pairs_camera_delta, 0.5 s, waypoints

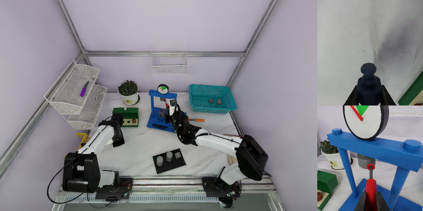R 60 16 796, -29 -60 75, 96 -22 20, 14. L -253 234 835, -10 55 83, -38 -79 47, 26. Camera 869, 0 -63 -77

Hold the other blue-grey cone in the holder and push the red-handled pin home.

R: position x=+0 y=+0 z=-1 rotation rx=+0.1 ry=-0.1 rz=+0.1 grip=-14 | L: position x=+27 y=-36 z=-12 rotation rx=+13.2 ry=-0.8 rz=+21.7 grip=-10
